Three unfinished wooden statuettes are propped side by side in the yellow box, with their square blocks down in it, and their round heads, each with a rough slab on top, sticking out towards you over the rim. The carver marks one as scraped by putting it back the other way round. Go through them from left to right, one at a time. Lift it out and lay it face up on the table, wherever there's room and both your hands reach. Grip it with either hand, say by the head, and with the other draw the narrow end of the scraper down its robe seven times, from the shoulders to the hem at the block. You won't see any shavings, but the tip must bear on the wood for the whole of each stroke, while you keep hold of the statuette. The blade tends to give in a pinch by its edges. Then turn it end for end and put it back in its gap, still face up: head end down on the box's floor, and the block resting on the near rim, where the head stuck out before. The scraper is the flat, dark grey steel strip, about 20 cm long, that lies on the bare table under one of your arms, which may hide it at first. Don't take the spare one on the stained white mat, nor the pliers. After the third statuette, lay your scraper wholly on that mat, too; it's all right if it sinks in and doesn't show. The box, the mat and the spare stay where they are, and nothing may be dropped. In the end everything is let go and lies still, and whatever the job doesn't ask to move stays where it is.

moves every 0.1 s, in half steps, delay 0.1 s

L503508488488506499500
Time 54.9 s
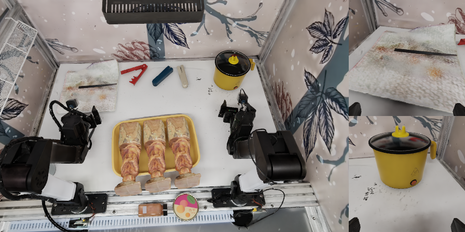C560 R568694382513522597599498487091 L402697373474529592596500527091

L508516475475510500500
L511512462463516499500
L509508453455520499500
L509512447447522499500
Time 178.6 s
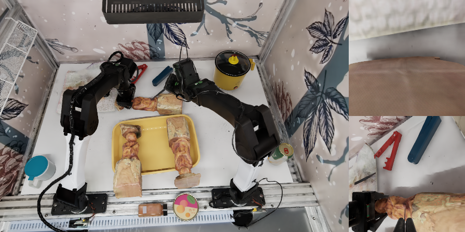C560 R495681394455566561580560494001 L447716394500600508508492599052

R529458482492502492499
R490456489496502493499
R459456500501504496499
R442472502
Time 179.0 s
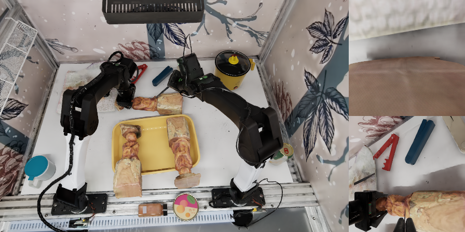C560 R497674394457567560581559493001 L447716394500600508508492599052

R430502501
R431522504495504497499
R430524508496504499499
R432522508500502500499
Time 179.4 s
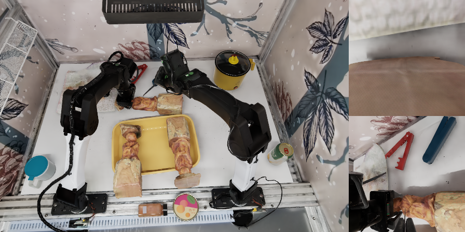C560 R484672395456567560581558494001 L447716394500600508508492599052

R436520509501502502499
R454528510503502503499
R467534510505500503499
R491538510
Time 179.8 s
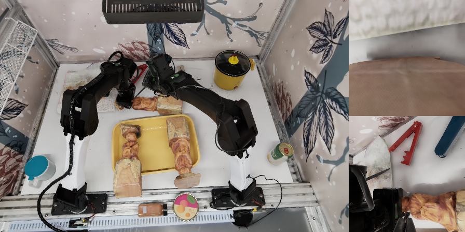C560 R473677394456567559581558495001 L447716394500600508508492599052

R511546507501500502499
R527540500
R537520501500500500499
R552508496
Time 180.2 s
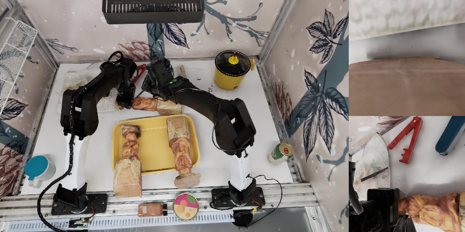C560 R472682395454566560580560495001 L447716394500600508508492599052

R570504492
R582502491498498493499
R584502492498498493499
R580504491499496494499
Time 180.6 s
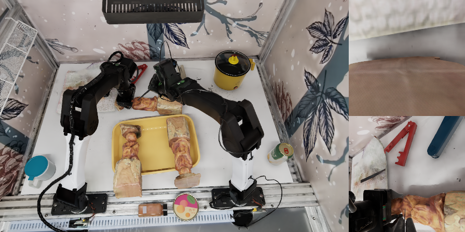C560 R480681395454565560579561495001 L447716394500600508508492599052

R579506486499496494499
R578510486498496493499
R578516486498496493499
R574514483495496495499
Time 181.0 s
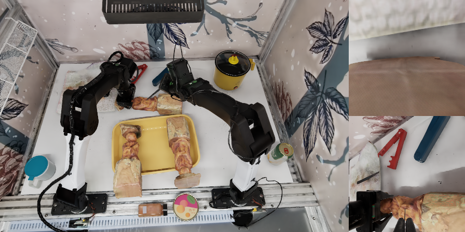C560 R490681395454565561580560495001 L447716394500600508508492599052

R572510476492498492499
R548482479492500492499
R529458482494502492499
R503458488496502493499
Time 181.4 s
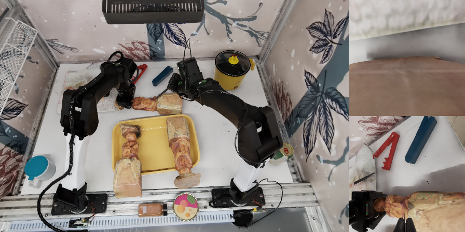C560 R498679394455567559580560493001 L447716394500600508508492599052

R485462494
R476476496500500498499
R474494496
R480506497496498499499
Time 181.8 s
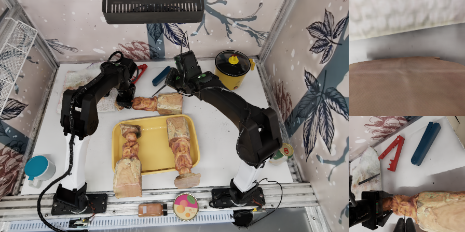C560 R495672394456567560581559494001 L447716394500600508508492599052

R485506501
R487500501
R485496503502500500499
R483496502
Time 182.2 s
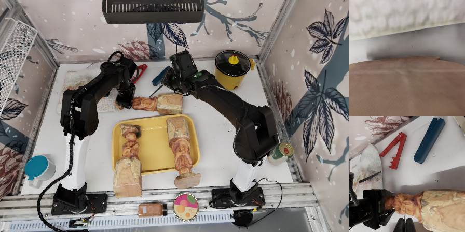C560 R492672394456567559581558494001 L447716394500600508508492599052

R485498503
R489498503
R497498503
hold
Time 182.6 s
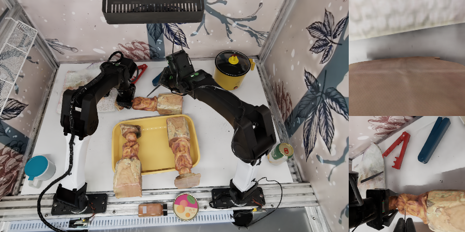C560 R489672394456567560581558494001 L447716394500600508508492599052

hold
R472508506
R444516509502504500499
R445516507
R439518506504504501499
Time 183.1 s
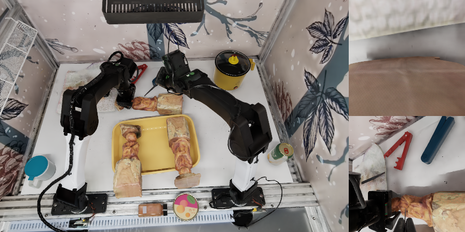C560 R484673394456567560581558494001 L447716394500600508508492599052

R437510516507508504499
R450498521509508504499
R457510516507504506500
R474522512507502506499
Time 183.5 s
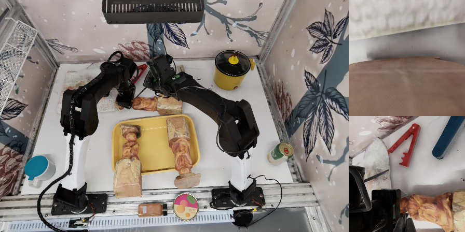C560 R474677394457567560581558494001 L447716394500600508508492599052

R495530513505502503500
R509542506
R523540497500498500499
R535526498
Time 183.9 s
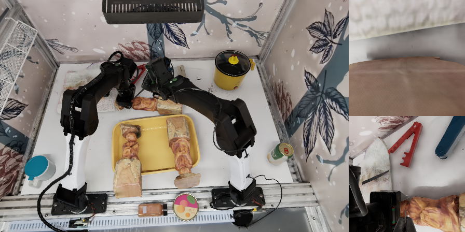C560 R473681395456565562580559495001 L447716394500600508508492599052

R551510494
R566504489497496495499
R577502488498496493499
R579502486498496493499
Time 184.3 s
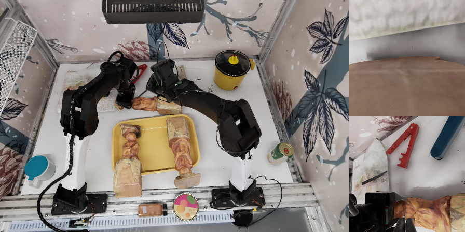C560 R478682395455564562579561495001 L447716394500600508508492599052

R578504484498496493499
R576506483498494493499
R574512483498494493499
R575516481495494495499
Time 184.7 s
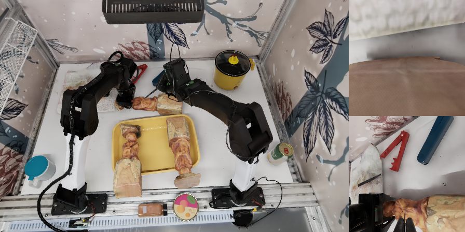C560 R488680395455564563579561495001 L447716394500600508508492599052

R573514479494496492499
R570510476492498492500
R544480478493498494499
R529458480492502492499
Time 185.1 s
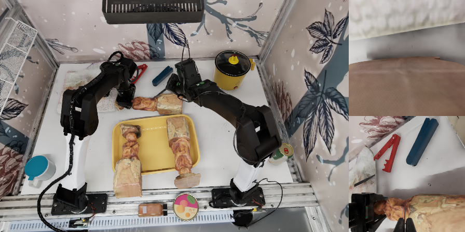C560 R497680394456565562580560494001 L447716394500600508508492599052

R492456490496502493499
R459456500499504496499
R442472502500504498499
R428506499
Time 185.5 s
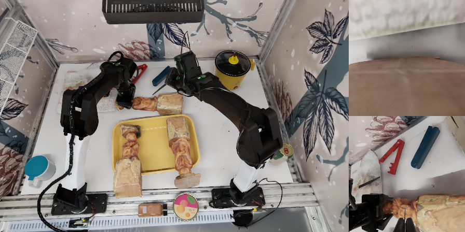C560 R494671395457565563580559494001 L447716394500600508508492599052

R430524501495502497499
R431524506
R432520508500502500499
R436518509503502503499
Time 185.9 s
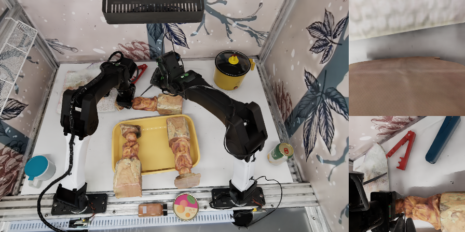C560 R480673395457566561581558494001 L447716394500600508508492599052

R453528507
R467534510505500503499
R491536510
R510540509503500503499
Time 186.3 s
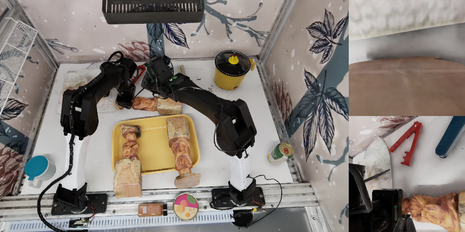C560 R472678395456566561581558495001 L447716394500600508508492599052

R526536502
R537518501500500500499
R553508494
R570504490
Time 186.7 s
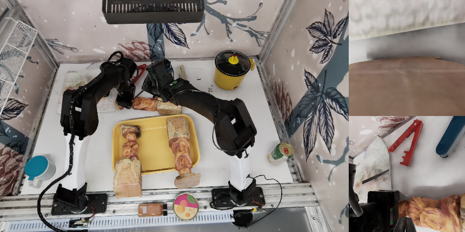C560 R473682395455564562579561496001 L447716394500600508508492599052

R581502489498498493499
R581502489498496493499
R578504486498494493499
R576506483497494495499
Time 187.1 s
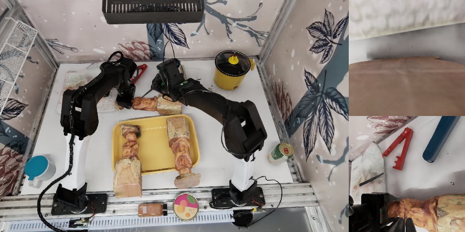C560 R483681395455564563579561494001 L447716394500600508508492599052

R575512481497494495499
R573516481497494495499
R571514480496496493499
R569510478494496492499
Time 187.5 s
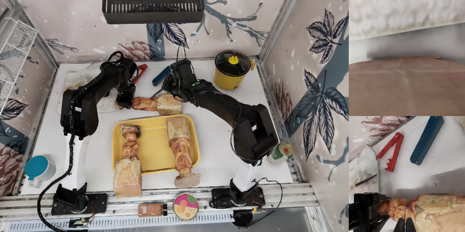C560 R493681395456565562580560494001 L447716394500600508508492599052

R544482478492496492499
R526458477492498492499
R526446479494496492499
R533434483499496496499
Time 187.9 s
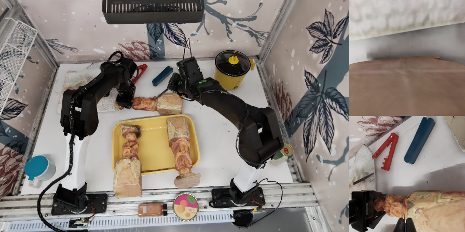C560 R498678393456567560581559493001 L447716394500600508508492599052

R553430484500496500499 L500500500500500500539
R568424483501496504499 L500500500500500500539
R557434487503496505499 L501500502500500498532
R560442484504496507499 L506494516507500496500
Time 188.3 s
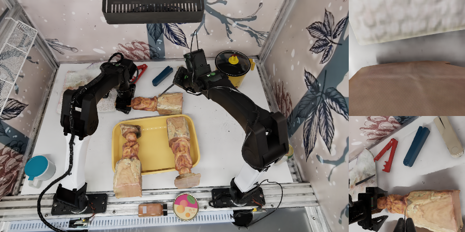C560 R505669393458568560581558491001 L446717392498600504508496600089

R564452481506496510499 L509494521510500494500
R560460480503494511499 L509494521510500494500
R575470479503498511499 L509474514507500496500
R576482477502496511499 L507456506
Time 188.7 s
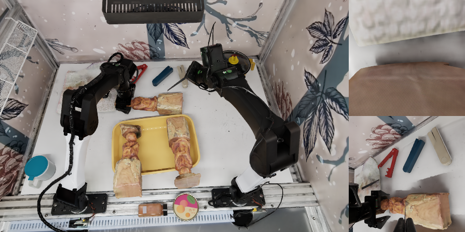C560 R515661393457564563578562491001 L446717393498600505508495600090

R572494474502496511499 L504442499500500498500
R575492473502496511499 L510424492500498500500
R573490472503496513499 L516412483500496500500
R570488474503496513499 L520414476500496502500
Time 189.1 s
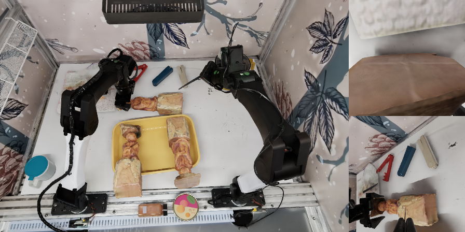C560 R529660392456562565575565488001 L446711394499600506507494600090

R572488474503496513499 L542420473505494505500
R570490474503496511500 L565420477511496507500
R560492473503496511499 L573426481513496505500
R549494475502496509499 L578432484515496506500
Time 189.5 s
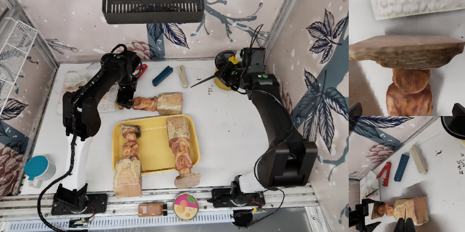C560 R543658391457559568571569485001 L452704392496600507506493600090

R539494476502496507499 L570446484513494505500
R532496479502496507499 L563460484511494507500
R525496481503498505500 L551478486508494508500
R512496482503496505499 L545492486504496507500
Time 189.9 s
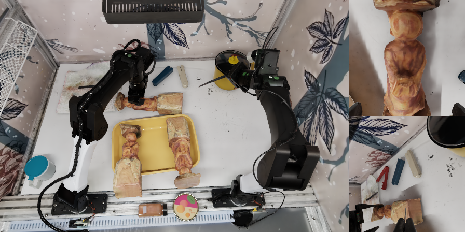C560 R552658391457558569569571483001 L464695391495599515506485599090

R500496482501494502500 L536500488502498507500
R496498481501492502499 L531496493
R496498483501494502500 L526494494503500503500
R496496485503494503500 L524494494
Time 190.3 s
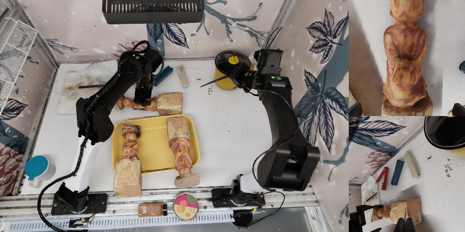C560 R553658390457558569568571483001 L469695390494598517506483598090

R497496485503494503500 L523494491
R497496487503496503499 L526494494504502501500
R498496491 L525496492
R497500497 L521498491
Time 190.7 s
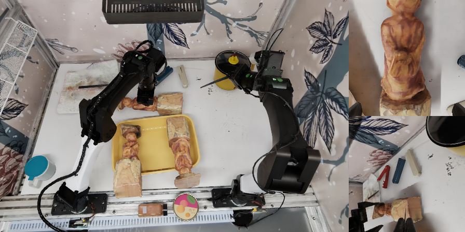C560 R553658389455557569568572485001 L472694390494598518507482598090

L516498494
L511496497
L509498496
L509498496
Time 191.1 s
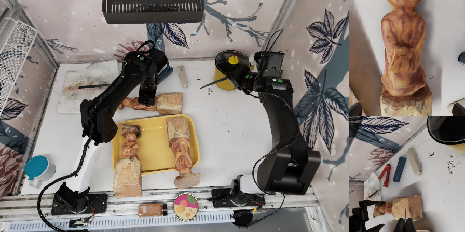C560 R552658388455557569568572485001 L473694389494598519507482598090

L509498496
L509498496
L505500495
hold
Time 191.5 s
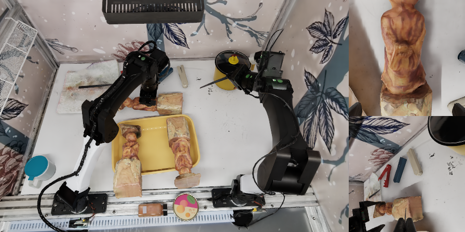C560 R552657388455556569568572486001 L474693389493598519508481598090

hold
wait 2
L488528505498500501500
L478556513495498503500
L479556518496500501500
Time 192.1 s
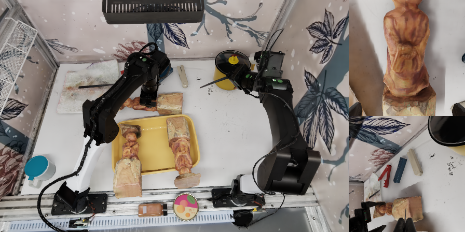C560 R552657388455556569568572486001 L474697388491598516508484598090

L488544532
L493542539507498496500
L496550534505500495500
L501542529505500495500
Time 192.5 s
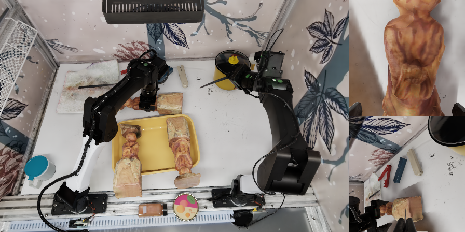C560 R552657388455556569568572486001 L472706389490598514506486599090

L501542521502502499500
L502538517
L501536513500502500500
L500532508
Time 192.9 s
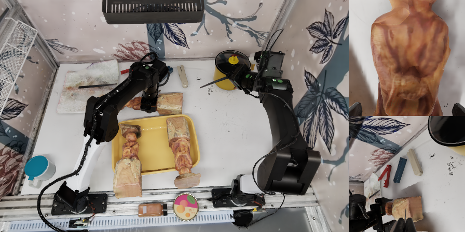C560 R552657388455556569568572486001 L472711391490598515506486599090

L500528508
L501528506498502500500
L502526507
L502526507
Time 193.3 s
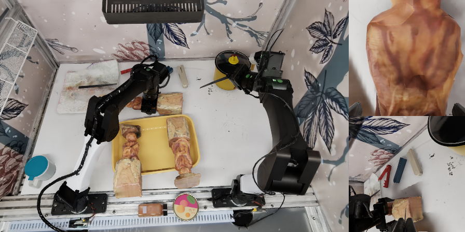C560 R552657388455556569568572486001 L472715391489598514506487599090

L504518507
L502512507
L503510505
L501510504
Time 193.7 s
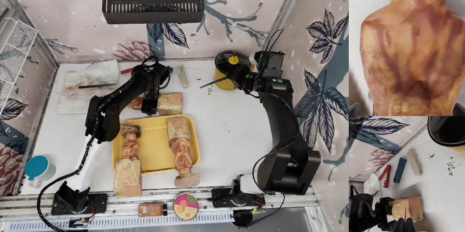C560 R552657388455556569568572485001 L472716391489598514506487599090

L501512502
L501512502
L501510502
L501506502
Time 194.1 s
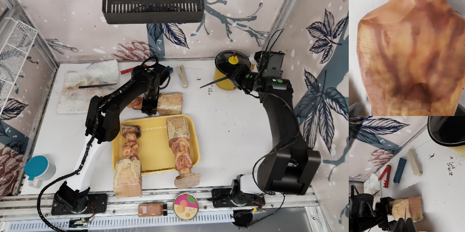C560 R552657388455556569568572485001 L473717391489598514506487599090

hold
hold
hold
hold
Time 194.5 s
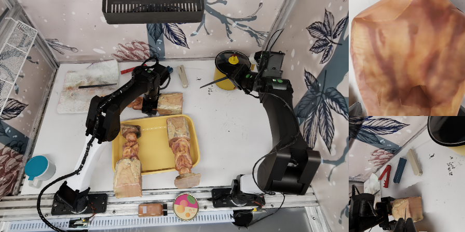C560 R552657388455556569568572485001 L473717391490598514507487599090

L498500500498500500460
L498500500498498500460
L497500497498500501460
L499500498498500501460
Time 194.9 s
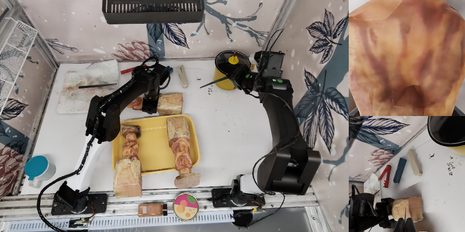C560 R552657388455556569568572485001 L473717392490598515507486599078

L499500498498500501460
L498478493496500501490
L496458491
L495426486495500497490
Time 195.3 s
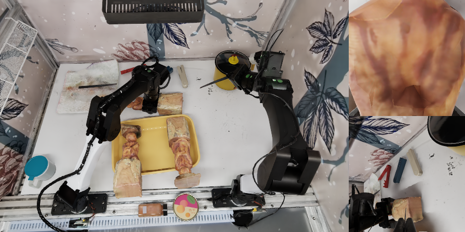C560 R552657388455556569568572485001 L473717392490599513507487599078

L493394480496502493490
L498366493505502487490
L506342516520500478490
L512362528526500479490
